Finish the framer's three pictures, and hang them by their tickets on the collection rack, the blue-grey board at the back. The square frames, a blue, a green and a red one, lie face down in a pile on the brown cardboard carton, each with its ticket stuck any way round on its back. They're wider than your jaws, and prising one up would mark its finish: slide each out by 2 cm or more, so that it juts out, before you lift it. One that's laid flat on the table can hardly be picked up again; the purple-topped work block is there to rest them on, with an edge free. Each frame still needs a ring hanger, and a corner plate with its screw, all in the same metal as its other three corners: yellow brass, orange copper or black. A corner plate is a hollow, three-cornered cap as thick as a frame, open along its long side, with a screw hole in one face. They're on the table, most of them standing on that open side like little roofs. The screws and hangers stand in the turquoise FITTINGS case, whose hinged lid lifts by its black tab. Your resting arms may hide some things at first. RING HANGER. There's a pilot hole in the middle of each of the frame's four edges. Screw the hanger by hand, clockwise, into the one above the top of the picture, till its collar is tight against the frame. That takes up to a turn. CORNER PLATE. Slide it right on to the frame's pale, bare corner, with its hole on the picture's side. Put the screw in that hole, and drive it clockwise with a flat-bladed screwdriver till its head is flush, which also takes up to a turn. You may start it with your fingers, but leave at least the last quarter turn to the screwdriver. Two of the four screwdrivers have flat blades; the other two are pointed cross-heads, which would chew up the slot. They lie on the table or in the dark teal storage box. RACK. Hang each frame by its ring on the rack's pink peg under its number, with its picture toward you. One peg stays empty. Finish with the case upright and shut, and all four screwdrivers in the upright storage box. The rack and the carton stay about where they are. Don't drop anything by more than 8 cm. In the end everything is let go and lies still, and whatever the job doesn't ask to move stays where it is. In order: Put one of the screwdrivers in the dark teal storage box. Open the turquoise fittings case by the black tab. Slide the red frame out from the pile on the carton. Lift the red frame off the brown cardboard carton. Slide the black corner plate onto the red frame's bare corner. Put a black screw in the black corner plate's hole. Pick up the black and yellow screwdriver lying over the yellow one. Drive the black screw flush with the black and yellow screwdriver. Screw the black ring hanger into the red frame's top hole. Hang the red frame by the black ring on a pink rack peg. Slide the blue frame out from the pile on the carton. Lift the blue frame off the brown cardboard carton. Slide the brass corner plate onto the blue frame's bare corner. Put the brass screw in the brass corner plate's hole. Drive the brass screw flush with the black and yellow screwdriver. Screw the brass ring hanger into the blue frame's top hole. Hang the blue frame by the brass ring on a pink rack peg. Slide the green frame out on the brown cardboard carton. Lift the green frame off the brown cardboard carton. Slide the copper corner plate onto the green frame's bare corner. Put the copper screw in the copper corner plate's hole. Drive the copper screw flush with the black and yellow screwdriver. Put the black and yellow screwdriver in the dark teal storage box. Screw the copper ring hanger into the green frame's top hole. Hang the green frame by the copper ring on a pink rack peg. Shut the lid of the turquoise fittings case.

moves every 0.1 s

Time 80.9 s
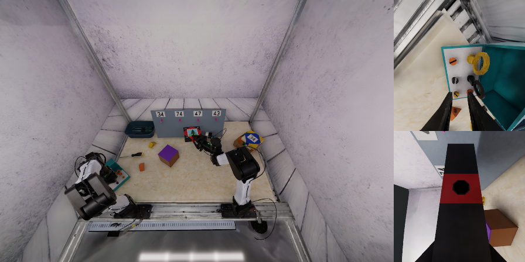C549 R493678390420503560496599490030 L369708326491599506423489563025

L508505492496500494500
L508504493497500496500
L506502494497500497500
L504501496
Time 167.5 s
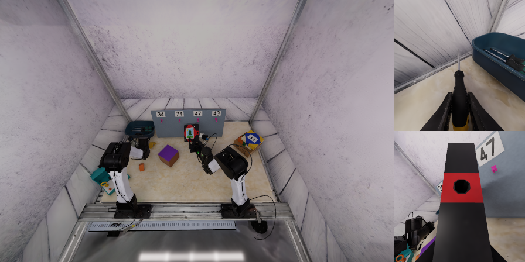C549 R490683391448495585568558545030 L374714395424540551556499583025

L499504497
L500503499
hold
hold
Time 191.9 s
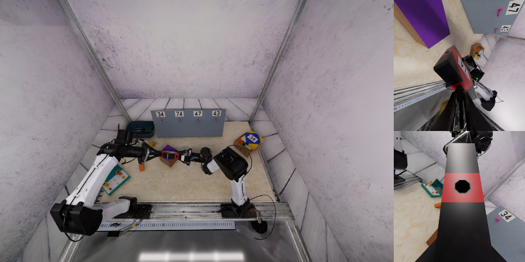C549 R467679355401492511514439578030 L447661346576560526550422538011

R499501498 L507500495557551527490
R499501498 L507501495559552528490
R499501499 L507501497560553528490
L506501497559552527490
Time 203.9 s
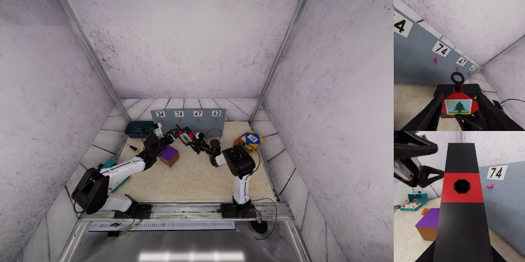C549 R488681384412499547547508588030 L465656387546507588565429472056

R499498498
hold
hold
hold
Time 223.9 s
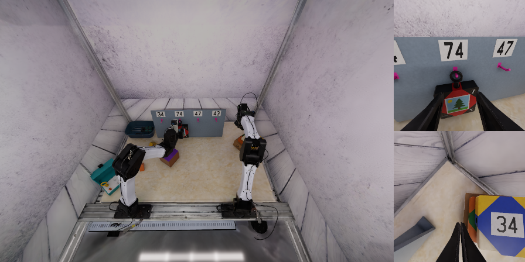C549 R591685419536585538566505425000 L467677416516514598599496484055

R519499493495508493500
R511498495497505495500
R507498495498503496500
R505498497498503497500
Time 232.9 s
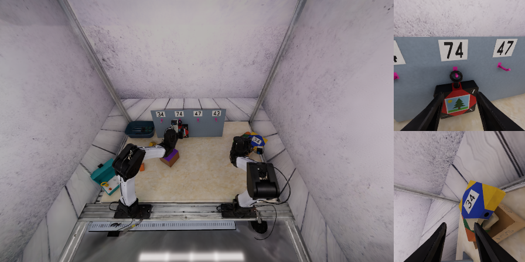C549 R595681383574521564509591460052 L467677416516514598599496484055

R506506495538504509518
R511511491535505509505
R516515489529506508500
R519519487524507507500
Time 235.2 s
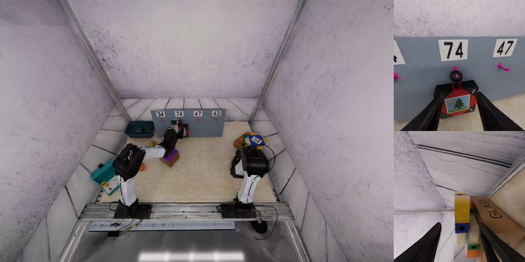C549 R602695375580507559495600495064 L467677416516514598599496484055

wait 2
R505501507500498499500
R511502512500497499500
R511501511
R511500511500497498500
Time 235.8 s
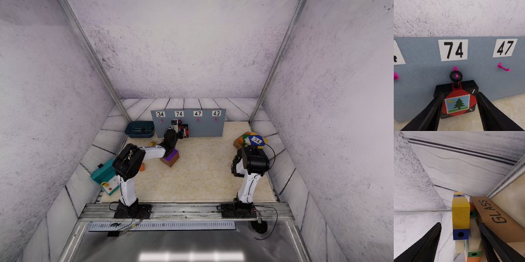C549 R605696378580507560495600495064 L467677416516514598599496484055

R509500511500497498500
R510501511500497498500
R509500509500497498500
R507499507
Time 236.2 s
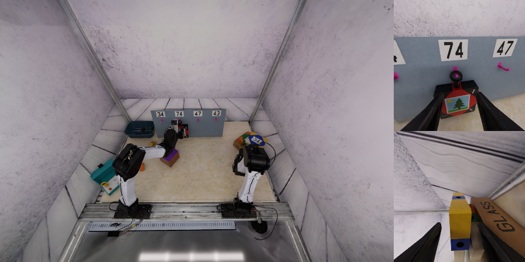C549 R608697381578506562496600496064 L467677416516514598599496484055

R507499506
R508500505
R509502504499500499500
R508503503
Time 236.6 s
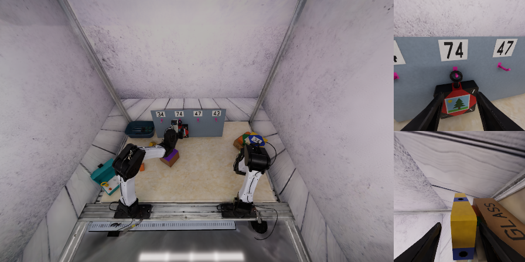C549 R610696383578504563496600498063 L467677416516514598599496484055

R505504502
R503505501497501499500
R502505500497500499500
R502505500496500499500
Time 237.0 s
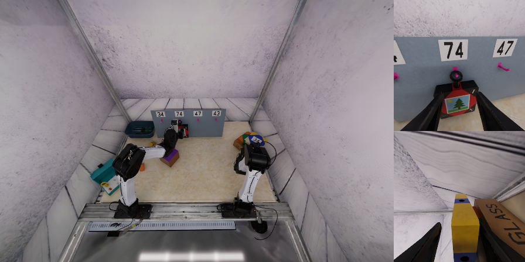C549 R611696383578503562497600499063 L467677416516514598599496484055

R501506499496500499500
R501506499496500500500
R502506499496500500500
R502506499497501500500
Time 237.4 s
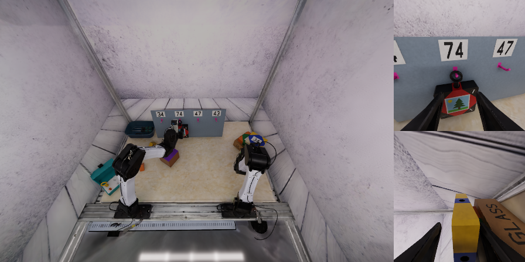C549 R611696384578503563497600499063 L467677416516514598599496484055

R501506499497501500500
R501506499497501500500
R501506498
R501506499
R501505499
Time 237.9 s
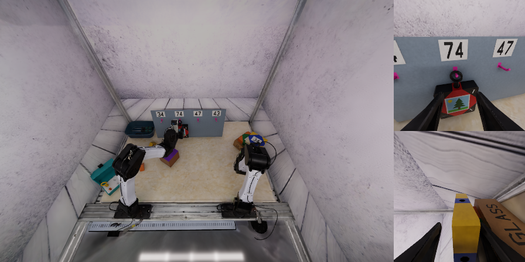C549 R611696384578503563498600498063 L467677416516514598599496484055

R501505499498500501460
R501505499498500501460
R499499500501500500460
R497499500500499500470
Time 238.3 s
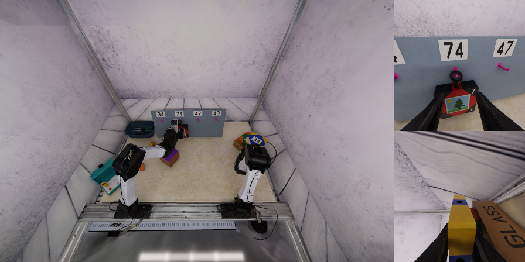C549 R612697383578504562497600496030 L467677416516514598599496484055

R497499500500499500470
R497499500500499500470
R498499500
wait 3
L486507497495503507495
L473514494490505514495
L452525487483509523500
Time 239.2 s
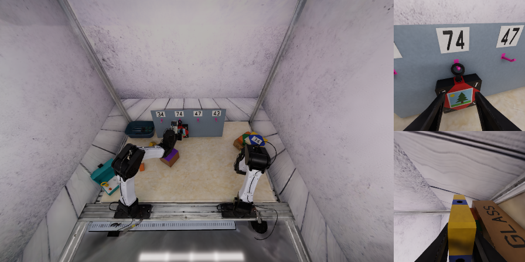C549 R612697383578504562497600496030 L463684415518523596598503481050

L436523482480512529500
L432523475477516529500
L436529469474520529500
L443543463468523524500
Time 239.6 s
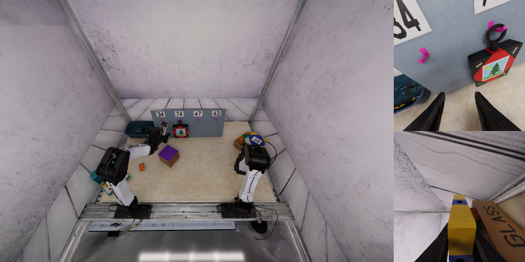C549 R612697383578504562497600496030 L438691412516549586593523470050

L447554459463525519500
L449551463462522509500
L451541472464520501500
L457533480470515495500
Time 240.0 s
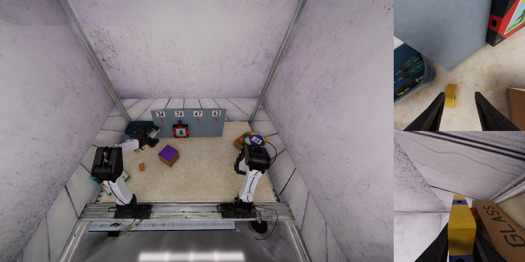C549 R612697383578505562497600496030 L417705406520576561585518450050

L461531481473512492500
L471521482480508492500
L477509489487505493500
L490500492493504495500
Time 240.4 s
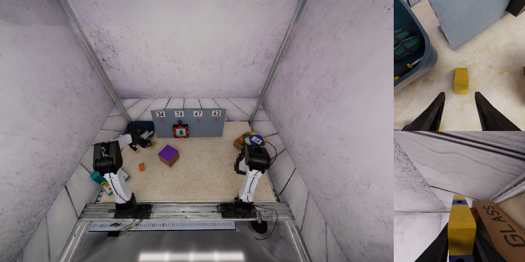C549 R612697383578505562497600496030 L404712404526585546584503446050

L499496494497504496500
L505497495498504497500
L505497496498503497500
L504497497499502498500
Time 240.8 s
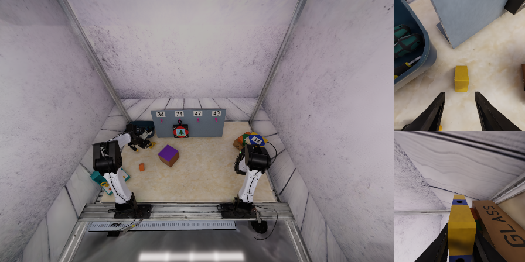C549 R612697383578505562497600496030 L404712403528586544583501444050

L504497498499502498500
L503497499
L502497499
L501498500
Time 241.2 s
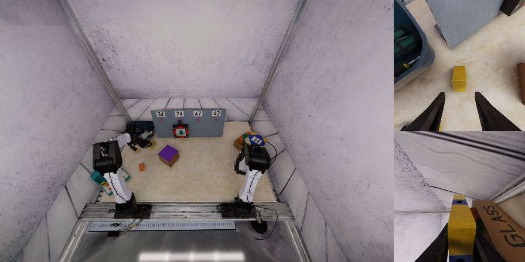C549 R612697383578505562497600496030 L405712402530585542582500443050

hold
hold
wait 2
L501508505
L503517510500500501500
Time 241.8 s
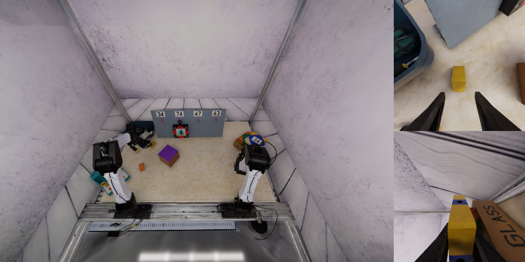C549 R612697383578505562497600496030 L405712403530586542582499443050

L505523514
L505524516501499502500
L507521514
L507517514502499502500
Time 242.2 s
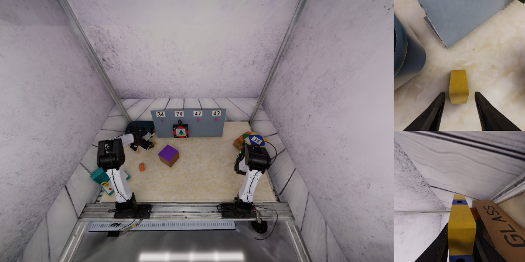C549 R612697383578505562497600496030 L407720405531586540581498442050

L503511511502498502500
L500506508502498501500
L498502506501497501500
L498501505501498501500
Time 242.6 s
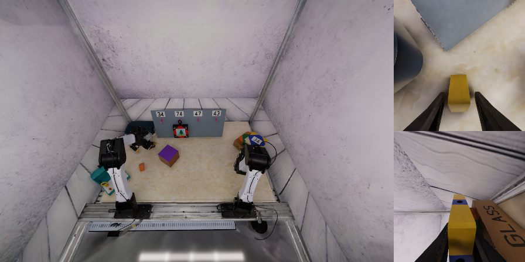C549 R612697383578505562497600496030 L408722407531586541581499441050

L498501504
L498502503
L498503502
L499503502
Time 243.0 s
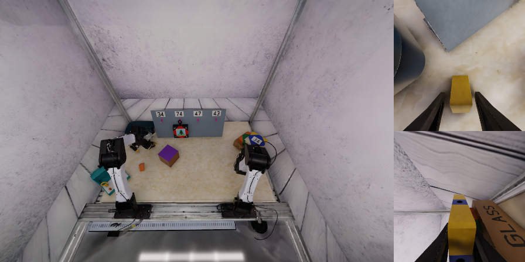C549 R612697383578505562497600496030 L407722407530586542582499442050

hold
hold
hold
hold
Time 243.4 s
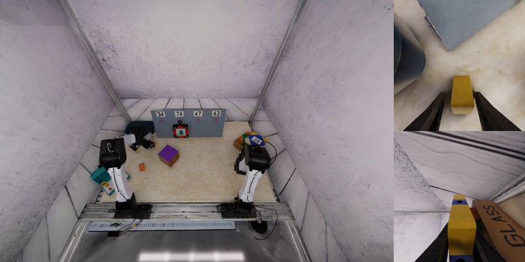C549 R612697383578505562497600496030 L407723408529586542582500443050

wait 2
L500499499500500500494
L500500499500500500494
L500499499500500500488
L500500499500500500488
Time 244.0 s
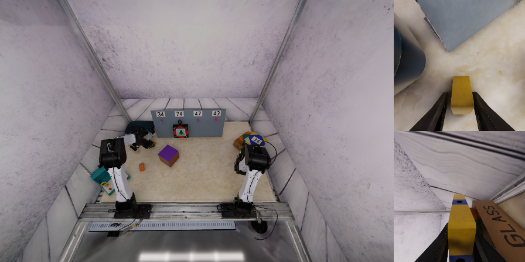C549 R612697383578505562497600496030 L407723408529586542582500443038

L500500499500500500488
L500500499500500500488
L500500499500500500488
L500500499500500500488
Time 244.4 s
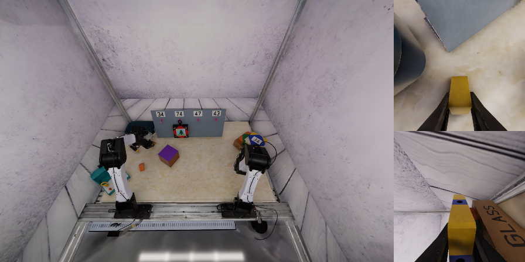C549 R612697383578505562497600496030 L407723408529586542582500443030

L500500499500500500494
L500500499500500500494
L500500499500500500494
L500500499500500500504
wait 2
R501493498499500500490
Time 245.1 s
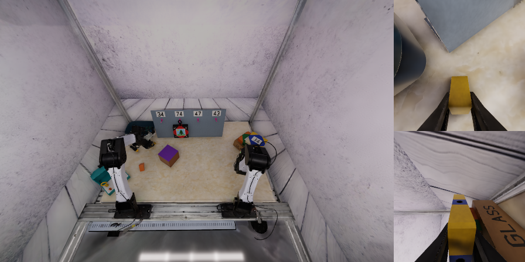C549 R612697383578505562497600496030 L407723408529586542582500443030

R502485497498500501490
R503474495
R504466495
R506461496504500499490
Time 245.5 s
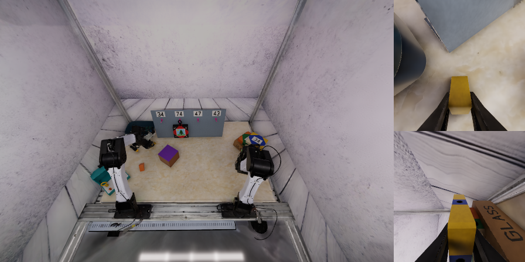C549 R611693381577511562496599488030 L407723408529586542582500443030

R506457497508500498490
R504465499509500498490
R503472501509500498490
R502477502509501498490
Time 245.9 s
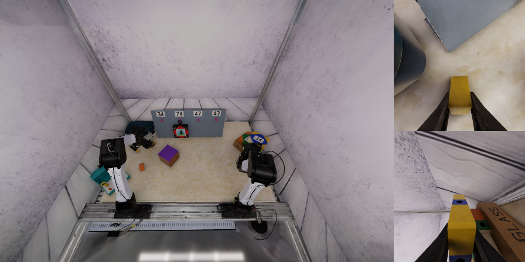C549 R612690380577512562495599486030 L407723408529586542582500443030

R503477502510501498490
R503475502511501498490
R503473503512501498490
R503473503512501498490
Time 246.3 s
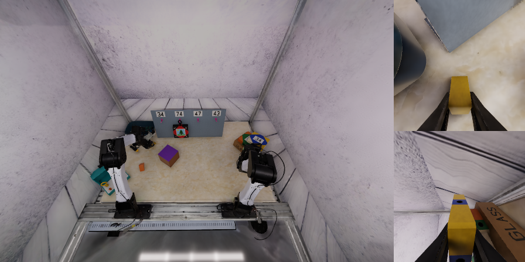C549 R612690380577513562495599486030 L407723408529586542582500443030

R503474503512501498490
R502477503511501498490
R502483503509501499490
R501489502506501499490
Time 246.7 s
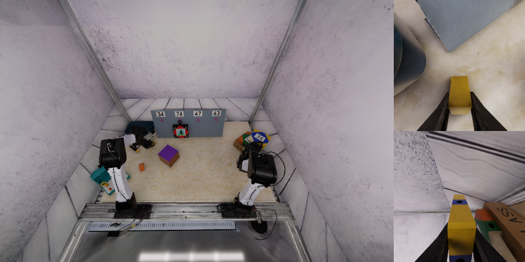C549 R613685381578506563497600494030 L407723408529586542582500443030

R501494501
hold
R500502500
R500503500
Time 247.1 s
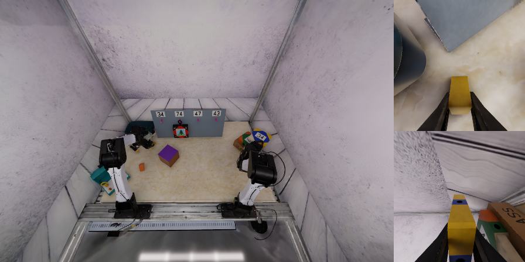C549 R613683381578504562497600497030 L407723408529586542582500443030

R500503500
R499503500
R499503500
R500503500
R499503500
R500503500
R500503500
R499503500 L499491496
R499503500 L497482492
R500503500 L496474488498500500500
R500503500 L496466490
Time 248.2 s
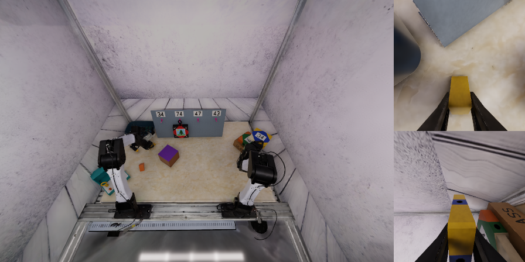C549 R613683381578504562497600497030 L408721403530588538582497443030

R492514500491496503490 L499464493501501499500
R484525500484493506490 L502466494501502498500
R466525499479487509490 L512469493499504496500
R449519498477482511490 L522469493497506495500
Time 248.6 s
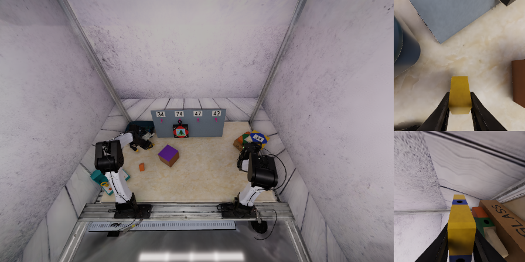C549 R609686381574515565493599485030 L408714398531589533582493443030

R437510499477477512490 L535462490496507492500
R435509500477475513490 L545456485495509491500
R436509499475474513490 L558445480495511489500
R435506501475473514490 L565437477496512488500
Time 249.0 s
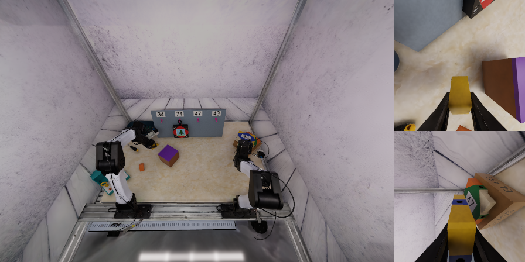C549 R589683383553534578490594467030 L422705393539589523575483436030

R431503498473471515490 L570433475497512488500
R428503494472470517490 L572432472497513489500
R424509485468469519490 L572435470498513489500
R420514476464468520490 L572438468499514489500
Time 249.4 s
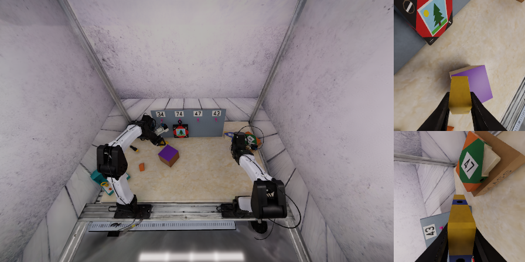C549 R568679385522556580490583445030 L445687385549586513563476426030

R419521465460468522490 L570444467499514490500
R419525459457469522490 L568447468500515490500
R423533450453472523490 L565453470501515490500
R427536442450474523490 L562459471501515491500
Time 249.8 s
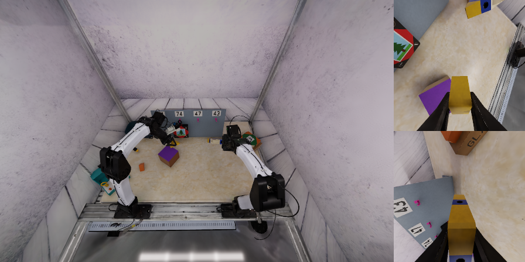C549 R545681380486581557497557418030 L467674374556583503547472416030

R433535433448478523490 L559467471500515492500
R438530428447481523490 L558473472499515493500
R444525423446486522490 L557484472497515494500
R449520420445489521490 L557494472495515496500
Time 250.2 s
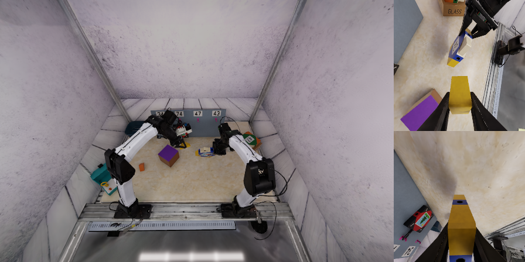C549 R527690366462592513507516402030 L485666363560580494530471409030

R459513423448493518490 L553501471495514498500
R467508427452496514490 L549501472495513499500
R477502439461498510490 L540500477497510498500
R483498448468500506490 L532499483498508498500
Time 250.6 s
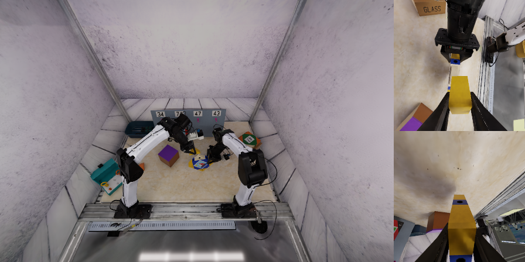C549 R518695352452585479513483402030 L499667353557580482517468407030

R490495461476501504490 L520499492498504498500
R494495469481501503490 L513498499499502497500
R497496474483501502490 L509499503499501497500
R498497475484501501490 L508499504499500497500
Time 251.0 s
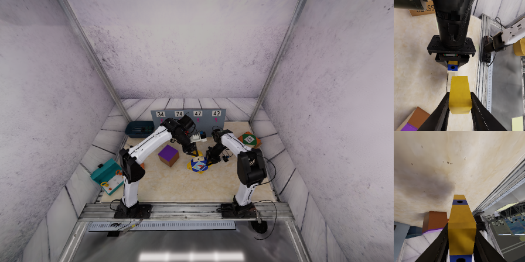C549 R516695349450583474513478403030 L501667351556580480514467407030

R498497476485501501490 L508499504499500497500
R498496476485501501490 L508499505499501497500
R499496478487501501490 L507499504500501497500
R500497481489500500490 L505499503
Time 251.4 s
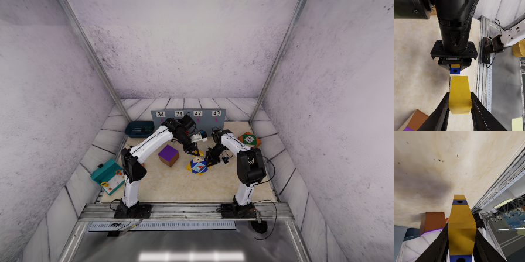C549 R515695346449580469513472405030 L503667351557579479514466407030

R501497485492500499490 L502499501
R502499489494500499490 L501498502
R502500493496500499490 L501499502
R502501497 L500499502
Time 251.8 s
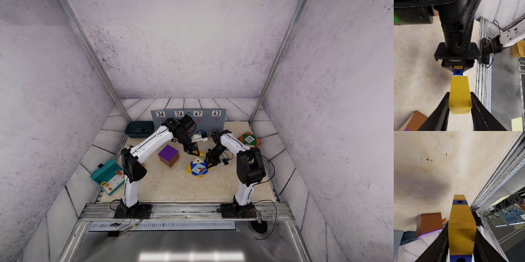C549 R515694343449578465513466407030 L503666351558579479513465407030

R501501499 L500499502
hold
hold
hold
L500505500
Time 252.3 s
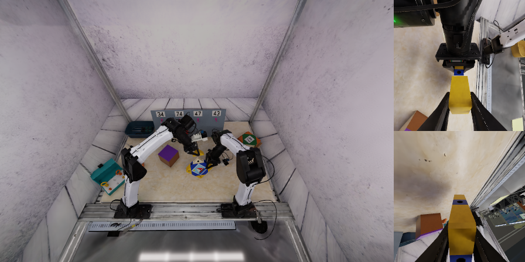C549 R515694343449578464513465407030 L503666352558579479513466407030

L500510499501501499500
L500514498
L499509497
L499500497502501497500
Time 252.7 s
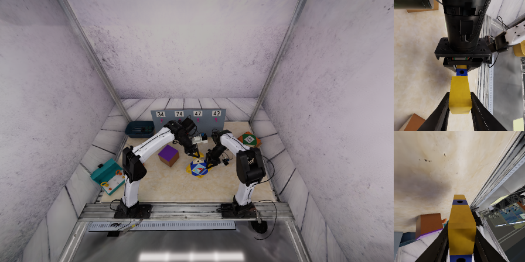C549 R515694343449578464513465407030 L504673352557579478514464408030

L499497496503501497500
L497499494502501498500
L496497493502501498500
L496493493502501497500
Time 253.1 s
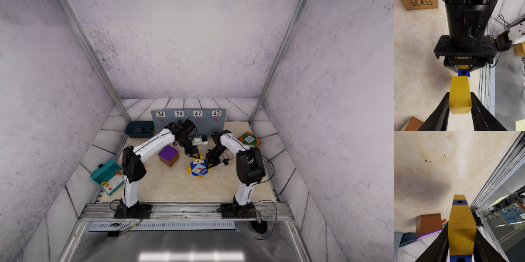C549 R515694343449578464513465407030 L504676352557579478513464408030

L496492493502501497500
L496492493
L496492493
L496492493
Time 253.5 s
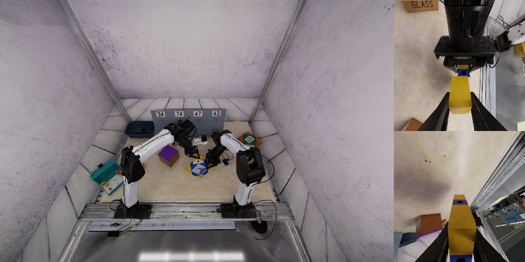C549 R515694343449578464513465407030 L504676352558578478513465407030

L496492493
L496491493
L497492494
L498493496
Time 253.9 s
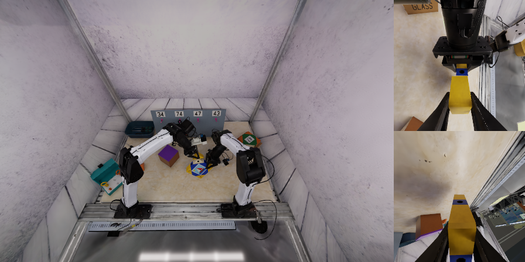C549 R515694343449578464513465407030 L503674351559578479512466407030

L499497496
L499500497
L499502498
hold
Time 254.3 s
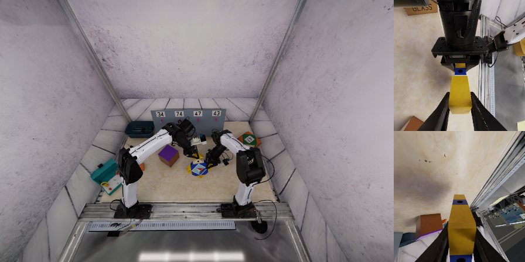C549 R515694343449578464513465407030 L503673350559578479512466407030

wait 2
L501502500500501501500
L501504499
L501506499499501502500
L502507499
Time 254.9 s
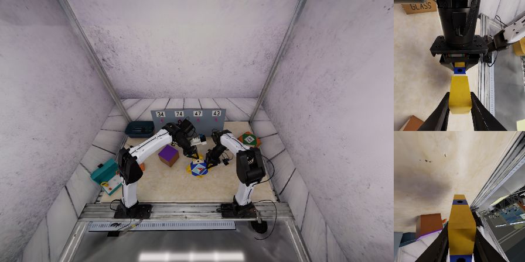C549 R515694343449578464513465407030 L502673350559578478512465407030

L502509499
L503510499498501502500
L503509499
L503507500
